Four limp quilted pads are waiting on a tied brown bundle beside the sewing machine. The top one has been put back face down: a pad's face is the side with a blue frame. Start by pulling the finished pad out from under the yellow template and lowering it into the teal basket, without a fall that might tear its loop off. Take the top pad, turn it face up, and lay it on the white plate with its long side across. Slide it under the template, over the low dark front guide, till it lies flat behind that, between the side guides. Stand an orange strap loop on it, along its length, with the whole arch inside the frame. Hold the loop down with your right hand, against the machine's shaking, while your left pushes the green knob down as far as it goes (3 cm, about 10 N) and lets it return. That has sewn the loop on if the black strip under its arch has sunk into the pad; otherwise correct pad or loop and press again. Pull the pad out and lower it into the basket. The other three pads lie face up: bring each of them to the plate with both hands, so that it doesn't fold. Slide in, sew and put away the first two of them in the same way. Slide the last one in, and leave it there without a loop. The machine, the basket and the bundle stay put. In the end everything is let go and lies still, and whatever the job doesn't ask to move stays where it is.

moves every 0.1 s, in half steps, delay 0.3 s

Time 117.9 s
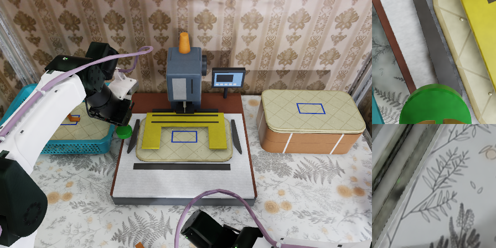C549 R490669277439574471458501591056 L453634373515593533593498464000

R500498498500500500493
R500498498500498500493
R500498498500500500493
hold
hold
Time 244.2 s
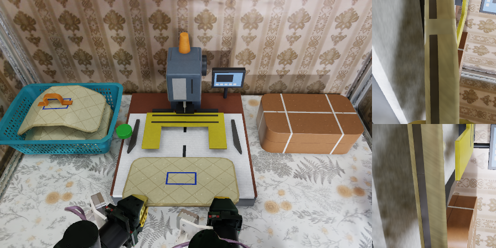C549 R516646324500529596505404529007 L473646323551522583499403526008

R503498550497496493493 L493502552495494503493
R503498552497498493493 L492502554498494502493
R500498553497498493493 L492504554496494501493
R500498553499498494493 L492504554498494502493
R501496541499498494514 L491502541498494502514
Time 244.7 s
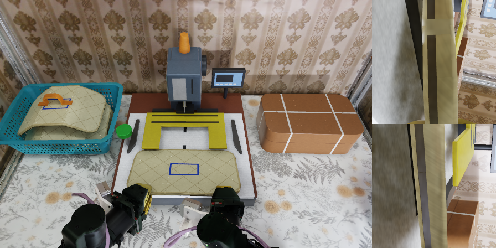C549 R518646331499530595505405530007 L475645330551523583500404527008

R500494527499498494507 L491500529496494501507
R500492527491498494509 L493498529490492510509
R487482530486496499500 L521488523483504513500
R480474536481494504506 L535476526478508516507
R468464542479494510500 L535468526476508517505
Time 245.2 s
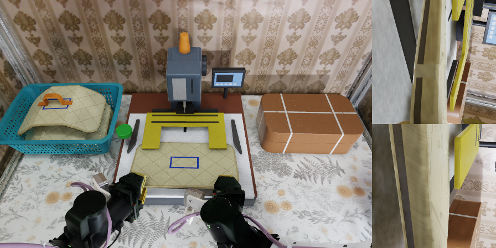C549 R521648337501532595502405532016 L470648337543527586503404528016

R467466538475492513507 L534480520469506518508
R468470534470492514506 L532492513461504518505
R471478530462492514510 L533496509458502515509
R471482528458492515507 L531496507454500512507
R470490524452492514511 L534504506449498509511
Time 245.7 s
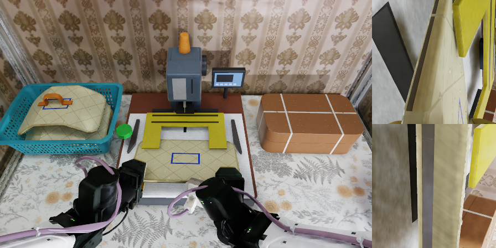C549 R522649342506546589498411546025 L469646344531544584516410541026

R473502519446490511508 L535514500443496506507
R474514515442490510513 L536520496440496503512
R477516511442492510509 L536518494440494501509
R477518509440492511513 L536516494441494499513
R478518505440492511509 L535516491439494499509
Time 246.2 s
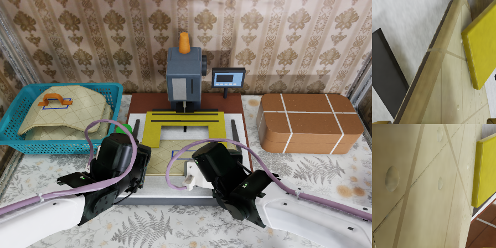C549 R521646348505566575502425566042 L470646350518567572525426562042

R481520502440492511513 L537514492439494497513
R482520500440492511509 L537514492440492495509
R483514492455492510505 L538506486455494490505
R483506486469492509500 L539502482469496483500
R481504475480492508500 L540506468478498481500
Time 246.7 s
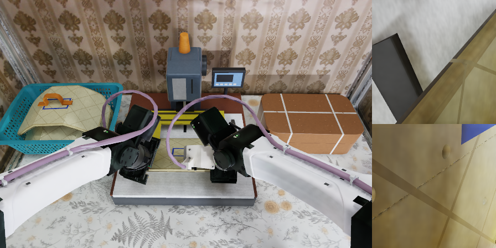C549 R521650353505587550504450587062 L471650354504588548529453583064

R480508471482492508500 L541512462478498481500
R479512467482492508506 L543514456478498481505
R482516461480492508506 L544518450477498483505
R482494461492492508500 L539490447490498479500
R482470463505492507500 L536464449505500477500
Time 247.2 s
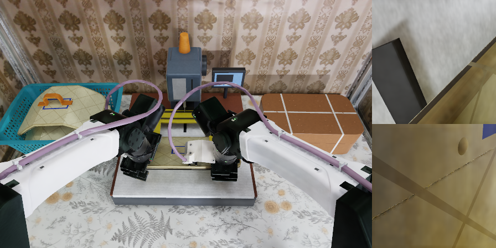C549 R521651353504592540505460592066 L470650355501592540528461588068

R482446461515492507500 L524442448515508479500
R478422470525494508500 L514422456524518483500
R463406490534512524500 L496420474532532493500
R451402501538528541500 L480430481534546502500
R439410509539542554500 L467442484535554510504
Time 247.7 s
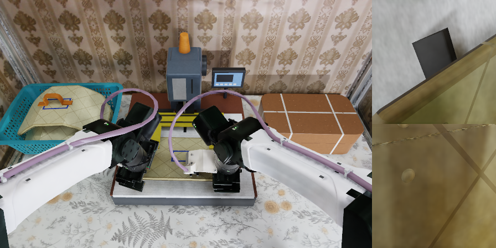C549 R522652346505593537503463593071 L469649348502591541528460587072

R433416514539548562500 L458446488533560516500
R429420517540552566500 L457446490535564518505
R427422516542554569500 L463442492535568518500
R426426520543554571506 L467442491535572516500
R425428522543556573506 L473442492535576516500
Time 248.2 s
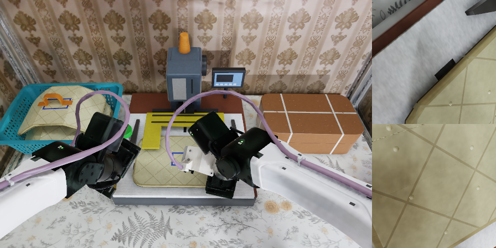C549 R518644342500587550527452584071 L456641342504583556554451569076

R427432525545556576507 L503452497527562506500
R427432525546558578500 L534462502519548496500
R427430523548558578506 L556470504511536486500
R427426525548558578505 L557474503508526481500
R427424525548560580507 L553476502507520479500
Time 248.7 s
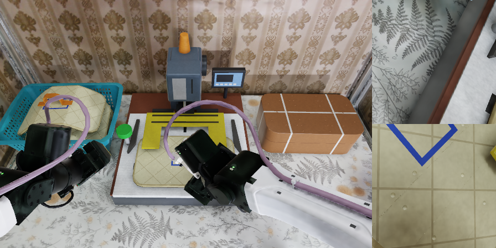C549 R510643340497577564566454559079 L439635339506574566580456542078

R431434523546560578500 L551476501505516479500
R436452520541556573506 L545478500504514480500
R441472515537552566500 L539480499504512482500
R450486511531540554500 L529482500503508486500
R457490507526530547500 L518486500502504490500
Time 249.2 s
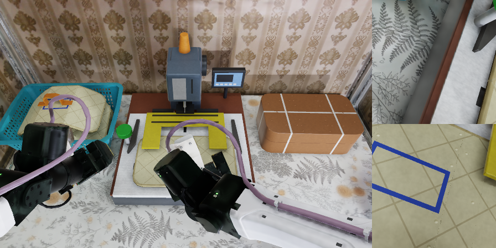C549 R502639340498560580594473522089 L441635340512573567583456533078

R465500502523520536500 L510490502501502494500
R470514497517510526500 L503492503
R471508500514504520500 L499492504
R470494506513500517500 L497492503
R467476511513500517500 L497494503
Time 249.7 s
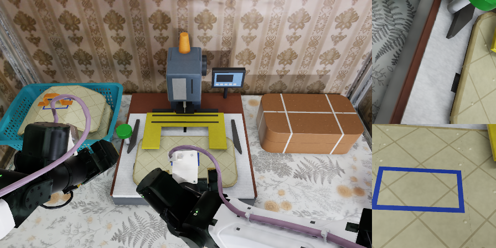C549 R498643339505551586600492498091 L445633339520571567582450529078

R465472511511498515500 L497492503
R467474509510498512500 L497494503
R467474509510498512500 L497494503
R470476508508498512500 L498498502
R474476508508498510500
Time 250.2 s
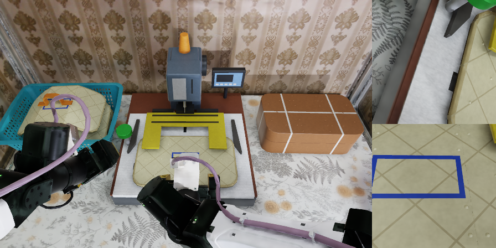C549 R498647338506549587600495496091 L446633339520571567581450529078

R482478508506498508500
R490486506503500505500
R498494502
hold
hold
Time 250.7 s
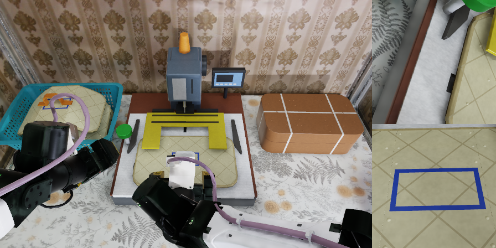C549 R494644339503546589600500497091 L446632339520571568581449528078

R502504498
R502504498
R502504498
R502504498
R502504498
R502504498
R502504498
R505528487
R505550477
R506568473
R508578475
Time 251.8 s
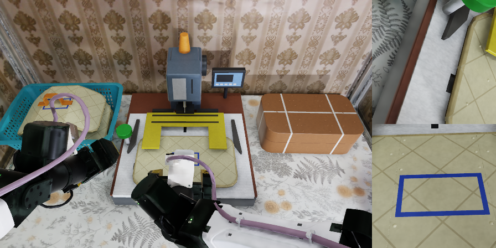C549 R494643339502546589600501497091 L446632339520571568581449528078

R507570487
R505558497505502507500
R502534500506502510500
R502518500506502510500
R507516497
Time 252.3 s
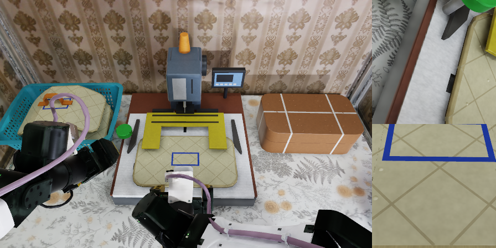C549 R494655335504548587600497498091 L446632340520571568581449528078

R507514497
R508514512
R508514528
R507512543
R505512550
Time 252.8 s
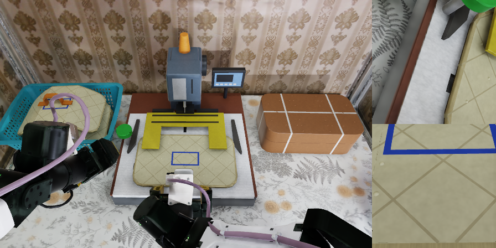C549 R494657336503546589600500497091 L446632340520571568581449528078

R505512559
R503512560494494499500
R499512557494492499500
R496512556494492501500
R494510554494492501500
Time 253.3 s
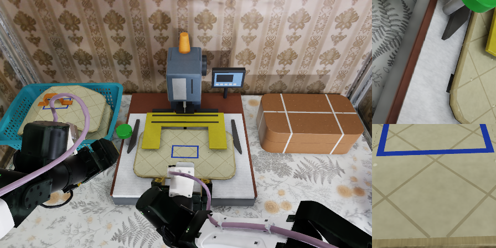C549 R494657342505544590600501494091 L446632340520571568581449528078

R492508554494492501500
R494508552494492501500
R497506551494492499500
R498508536494492499500
R499510522494492499500
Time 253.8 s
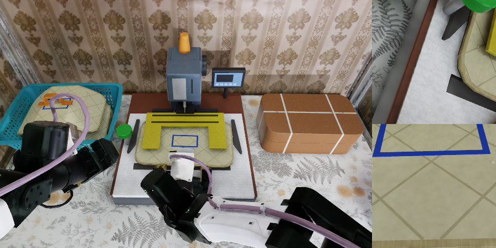C549 R494657352505544590600501494091 L446632340520571568581449528078

R500512516494492499500
R502512517494494499500
R503512515494494499500
R503512515494494501500
R503512515496496501500
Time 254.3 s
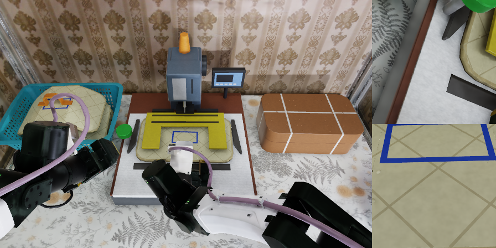C549 R494656356504544590600501495092 L446632340520571568581449528078

R503510513
R506510512
R506510512
R506510512
R506510512
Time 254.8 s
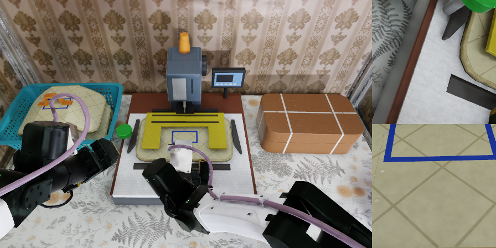C549 R493656356503545589600501497092 L446632340520571568581449528078

R506510512
R506510512
R506510512
R506510512
R506510512
R504494499
R505476487
R505450477
R505422468
R508390455
R507358448
R505338431505500507500
R501372441505500507500
R513382433505502505500
R519424451
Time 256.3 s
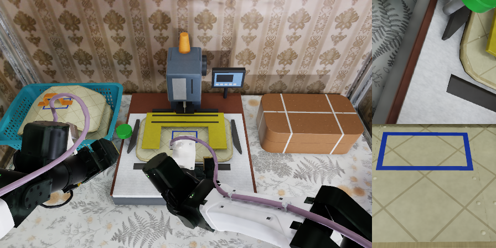C549 R496647352504548588600497497092 L446632340520571568581449528078

R519442463
R514452476505506503500
R510456482505504503500
R507452485507504506500
R505450485509504506500
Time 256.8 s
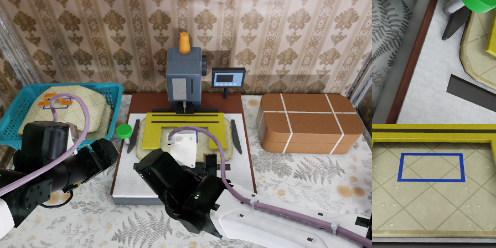C549 R496635345502549587600498499092 L446632340520571568581449528078

R503452488508504508500
R502462492507502506500
R500482498
hold
R500508500
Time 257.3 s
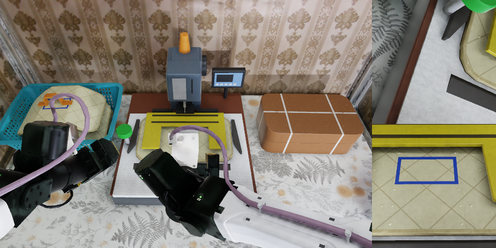C549 R496630343502547588600500498092 L446632340520571568581449528078

R500508500
R498508500
R498508500
R500508500
R498506500
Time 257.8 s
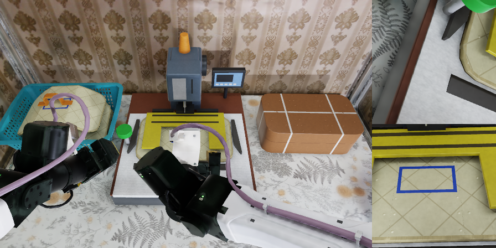C549 R497628343502546589600501497092 L446632340520571568581449528078

R500506500
R500506500
R498506500
R498506500
R500506500
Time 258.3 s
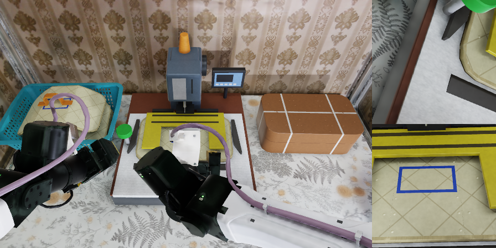C549 R497628343502546589600501497092 L446632340520571568581449528078

R500506500
R500506500
R500506500
R500506500
R498506500
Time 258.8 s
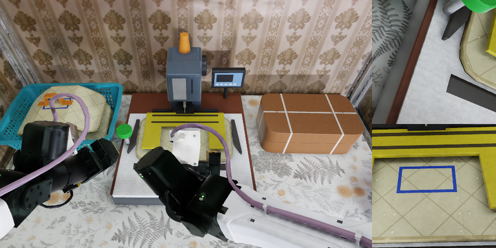C549 R497628343502546589600501497092 L446632340520571568581449528078

R500506500
R500506500
R500506500
done
